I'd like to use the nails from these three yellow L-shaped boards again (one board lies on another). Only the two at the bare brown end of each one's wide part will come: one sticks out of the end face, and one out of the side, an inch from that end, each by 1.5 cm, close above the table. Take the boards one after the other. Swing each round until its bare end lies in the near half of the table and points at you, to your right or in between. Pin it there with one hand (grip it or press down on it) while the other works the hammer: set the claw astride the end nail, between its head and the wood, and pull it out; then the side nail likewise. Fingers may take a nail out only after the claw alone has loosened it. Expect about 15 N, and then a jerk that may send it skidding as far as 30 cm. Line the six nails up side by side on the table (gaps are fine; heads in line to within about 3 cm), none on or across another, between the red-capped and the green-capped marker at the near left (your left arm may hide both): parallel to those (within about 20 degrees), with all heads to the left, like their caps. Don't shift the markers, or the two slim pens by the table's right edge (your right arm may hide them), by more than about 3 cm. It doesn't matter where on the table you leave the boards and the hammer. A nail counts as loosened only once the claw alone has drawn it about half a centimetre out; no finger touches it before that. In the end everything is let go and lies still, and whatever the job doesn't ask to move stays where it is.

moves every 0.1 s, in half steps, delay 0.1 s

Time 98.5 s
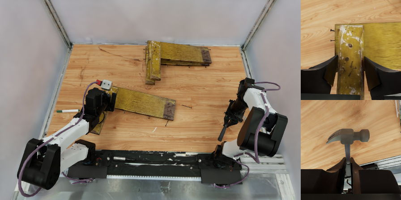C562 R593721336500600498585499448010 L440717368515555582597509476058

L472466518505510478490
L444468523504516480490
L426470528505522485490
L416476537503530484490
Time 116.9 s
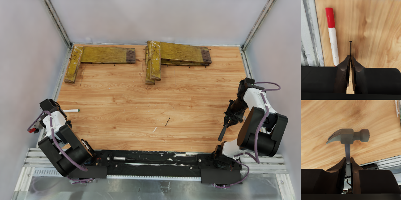C562 R593721335500600498585499448010 L392731324465594498495500600002

hold
hold
L498500499500500500514
L500500500500500500510
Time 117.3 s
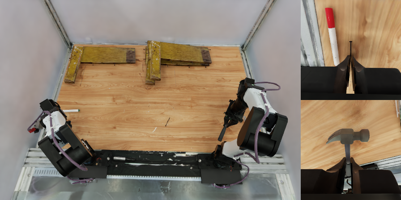C562 R593721335500600498585499448010 L392731324465594498496500600002

L499500502502498501508
L498500510
L499500508
L499500508
L499486508
L499474508
L519450511503508499500
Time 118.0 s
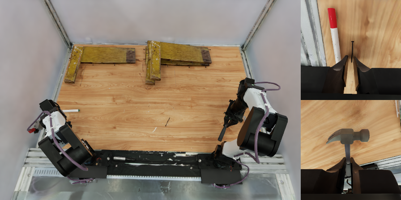C562 R593721335500600498585499448010 L392731323465594498496501600011

L541426512503520499500
L589422516500542496505
L631436510496556489505
L667460498487566485506
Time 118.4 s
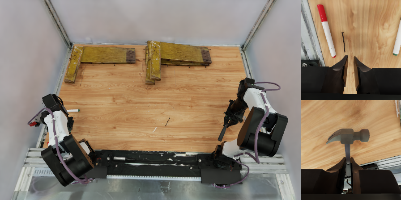C562 R593721335500600498585499448010 L401721330464593511516495599015

L676476488481566483500
L672480487480564487500
L663480492483560490500
L660482499484558493505
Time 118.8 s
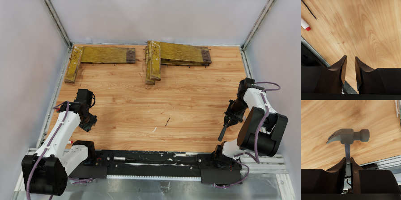C562 R593721335500600498585499448010 L430719331479596520559496581017

L658486504485558494505
L659488511487560494506
L662488519490564493500
L668486526492568492500
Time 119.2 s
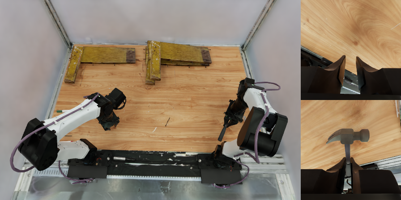C562 R593721335500600498585499448010 L455719332487598516584502555024

L670488527492572492500
L669492524490578493500
L668494522489582495500
L667498519487586499507
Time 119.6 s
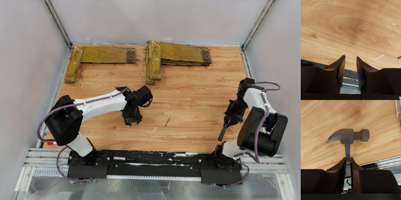C562 R593721335500600498585499448010 L482720337497599514597500522024

L664502516488590501507
L654506514487590505506
L639510507486588507500
L596508501486572511500
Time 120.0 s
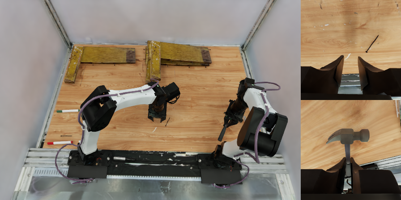C562 R593721335500600498585499448010 L512724343506599511598496482032

L556504492488558512500
L510496483491538516500
L486486483492524514500
L479482482495516511500
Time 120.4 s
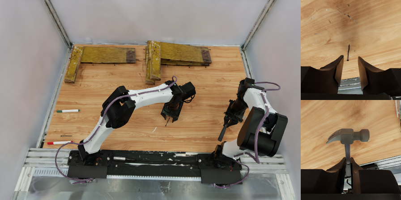C562 R593721335500600498585499448010 L521726344507600506593496463032

L480484485496510509500
L484484486496508509500
L486484487497508507500
L489484491497506507500
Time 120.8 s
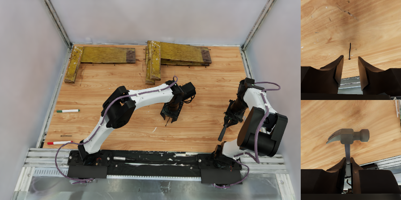C562 R593721335500600498585499448010 L519726344504600505592498460032

L491490491498504505500
L493494495
L495500498
hold
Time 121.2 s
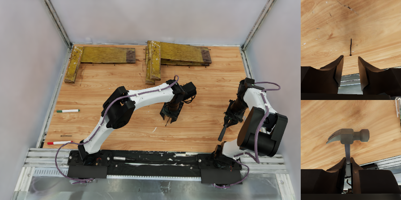C562 R593721335500600498585499448010 L518724342502600504591500458032

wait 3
L502508501
L503512499501502498500
L502516496
L502522496
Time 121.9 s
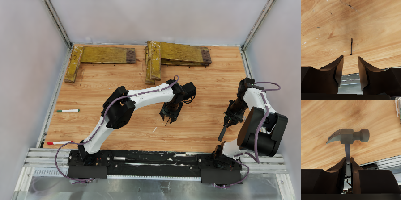C562 R593721335500600498585499448010 L518724342502600504591500458032

L500528496500504500500
L500528496
L501530498
L501532498
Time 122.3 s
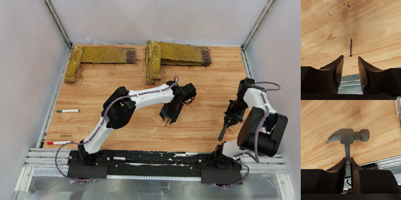C562 R593721335500600498585499448010 L518726342502600504590500457032

L501534498
L497536497
L499536497
L499534497
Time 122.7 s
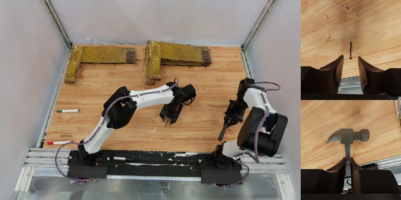C562 R593721335500600498585499448010 L518728342502600504590500457032

L499534497
L499536497
L499534497
L499536497
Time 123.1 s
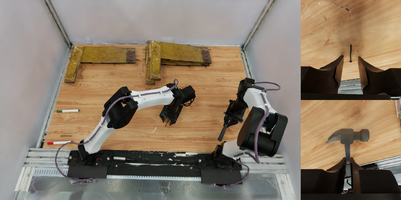C562 R593721335500600498585499448010 L518731342503600504590500457032

L499536497
L500500500
hold
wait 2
L502502501500500500468
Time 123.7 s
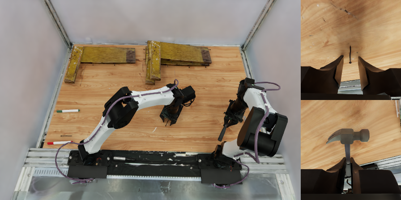C562 R593721335500600498585499448010 L519731342503600504590499456032

L500502500500500500468
L500504500500500500480
hold
hold
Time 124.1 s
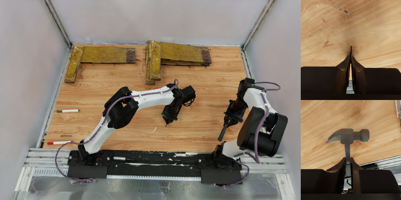C562 R593721335500600498585499448010 L519731342503600504590499456002

hold
L498502499
L496502498
L496502498
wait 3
L498502499
L498502499
hold
hold
L498488499
L498474499
L480448500500504500499
L464424502500508500499
L417420505502520496499
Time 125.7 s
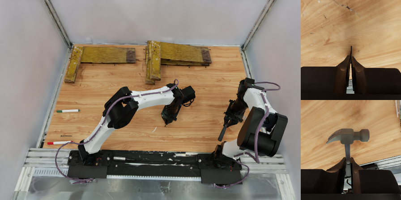C562 R593721335500600498585499448010 L516730341499600502589502455002

L373416509501530492499
L330426512502540490499
L327440526504544486499
L328460529506552485499
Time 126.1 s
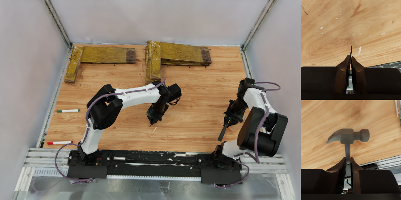C562 R593721335500600498585499448010 L491722340496600498582502443002

L329476525506556487499
L328482522506560487499
L328482522508560488499
L327482524508562488499
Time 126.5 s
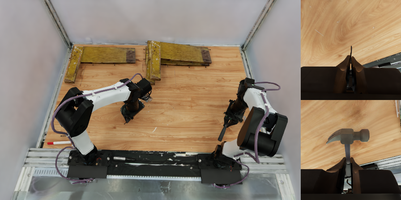C562 R593721335500600498585499448010 L460720341497600495568498427002

L325484521507564490499
L321486519505566493499
L317490513504570495499
L315492508503572499499
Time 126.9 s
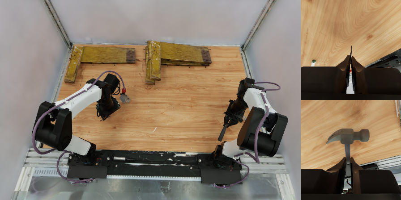C562 R593721335500600498585499448010 L431719344500600497552497415002

L314494505501574498499
L318496505501576498499
L323498505503578499499
L360516510503570499499
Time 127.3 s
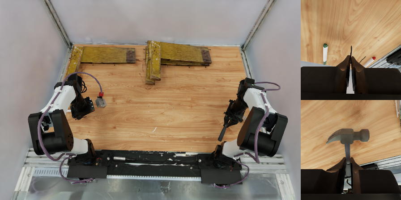C562 R593721335500600498585499448010 L400719343500600496532496405002

L391530519504562500499
L437542529506548501499
L465546530509534504499
L482538525511520505499
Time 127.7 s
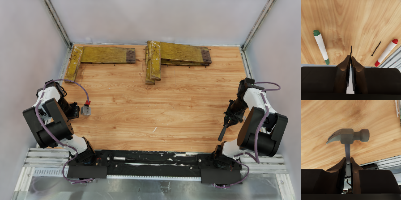C562 R593721335500600498585499448010 L387726343501600494511494401002

L490534513509510504499
L490520513507506503499
L491512511507502503499
L492506508
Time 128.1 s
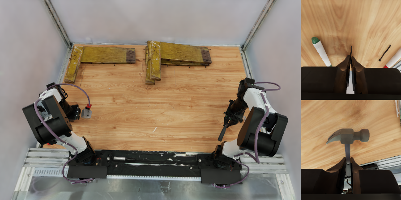C562 R593721335500600498585499448010 L387730345500600496506496400002

L494504504
L497502503
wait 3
L498502499502500501514
L499502502502500501510
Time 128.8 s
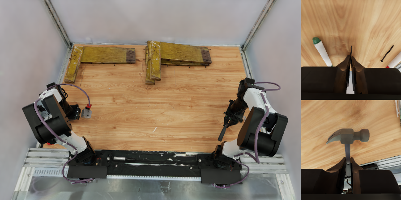C562 R593721335500600498585499448010 L387731345500600497505497400003

L499502502502500501508
hold
hold
hold
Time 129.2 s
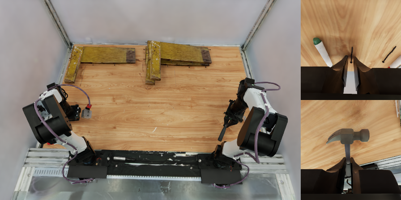C562 R593721335500600498585499448010 L386731345499600498505498400011

hold
L501484498
L501470498
L516438509500494496507
L527408523503488493507
L560390553509476484512
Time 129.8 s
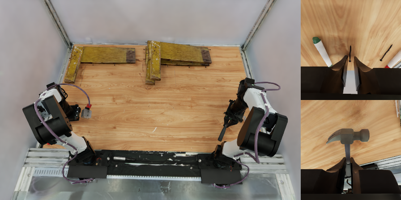C562 R593721335500600498585499448010 L387728345500600497506497400015

L595390566510464474507
L629406570509454465511
L643420572507446459507
L647434574508440458512
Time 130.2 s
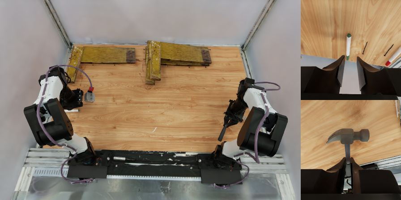C562 R593721335500600498585499448010 L400711360509599508518506402030

L649442579509438456507
L647448587512436457511
L648448596516436459507
L646448609522436461512
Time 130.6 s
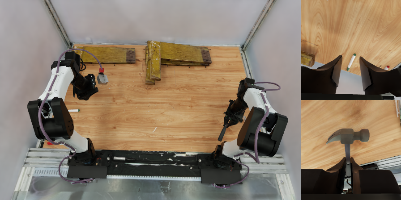C562 R593721335500600498585499448010 L421704371522596516540506409043

L646448620525436463508
L646448628531436465511
L644446634534436467507
L642448639539434471511
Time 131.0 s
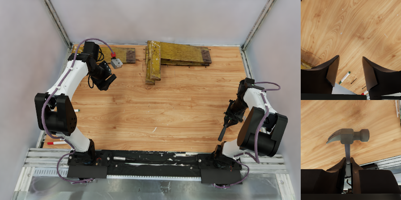C562 R593721335500600498585499448010 L443699385528591531561507421056

L637446644542434475508
L636446648545434476512
L635446650547434477507
L635446650551434479511
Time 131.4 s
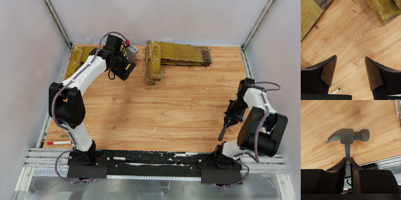C562 R593721335500600498585499448010 L465697401525584549578513439070

L633446649552434481507
L632450646554434482512
L630454645555434485507
L620466634554434487508
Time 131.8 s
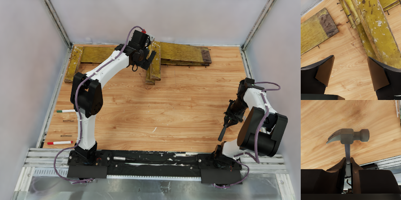C562 R593721335500600498585499448010 L488696419514572568590519461083

L612476626552436490500
L576486591543446491500
L541492560536456494500
L501492522521468498500
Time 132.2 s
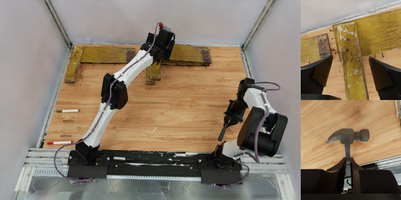C562 R593721335500600498585499448010 L506700435500557582596523484086

L488470517517476497500
L490458513516482494500
L495460511515486491500
L496472509512488492500
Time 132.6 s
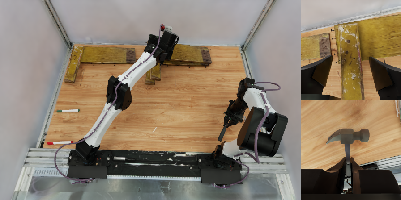C562 R593721335500600498585499448010 L505698437495554584597524491086

L499482508510488493500
L501482507509490495500
L502484505509494495500
L503496499
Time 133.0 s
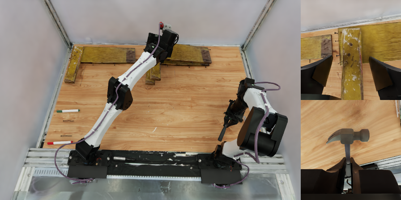C562 R593721335500600498585499448010 L505696438492550586598522497086

L502502495
L507468499504502495500
L509450504510502491500
L505452502508502492500
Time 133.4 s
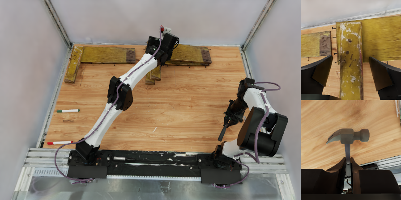C562 R593721335500600498585499448010 L505698438491551585597523497086

L500482500
L499496497
hold
hold
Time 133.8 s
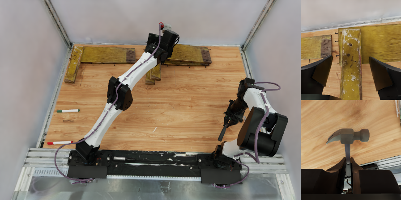C562 R593721335500600498585499448010 L505696438492550586598522497086

L494504504499500502500
L491506511
L487516514
L486526518499498502500
L487546514
L488548512
L488548512
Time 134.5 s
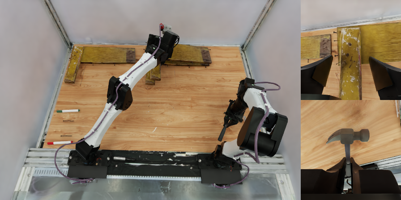C562 R593721335500600498585499448010 L505702438491552585597523496086

L489534515
L491510520509500495500
L490508517508500497500
L491502516
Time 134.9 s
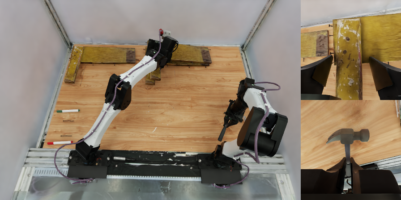C562 R593721335500600498585499448010 L505706438491551585597523497086

L492498514
L490494513
L490494513
L490494513502500501460
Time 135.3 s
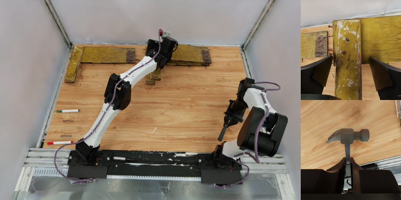C562 R593721335500600498585499448010 L505706438491551586597522497086

L490492513502500501460
L491494511502500501460
L495496511500502500460
L495494511500502500460
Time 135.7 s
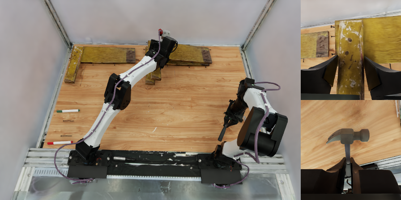C562 R593721335500600498585499448010 L504706438490550586597523498058

L495496511501500498460
L496496509
L498496510
L498496510
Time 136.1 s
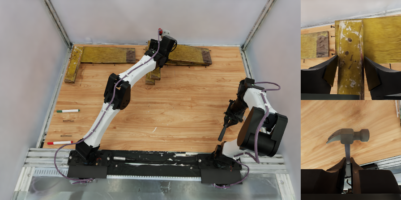C562 R593721335500600498585499448010 L504706438492552585597523496058

L498496510
L499496508
L499496508
L499496506
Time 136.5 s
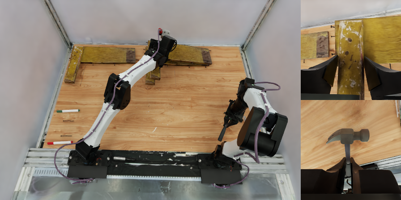C562 R593721335500600498585499448010 L504706439492552585597523495058

L499496506
L499496506
L499496506
L499496506
L498496504
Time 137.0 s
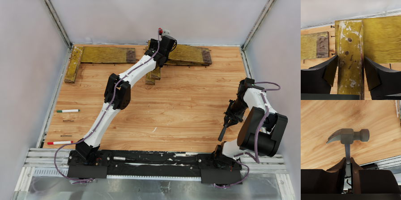C562 R593721335500600498585499448010 L504706439492551585597523496058

L498496504
L499496502
L499496502
L499496502
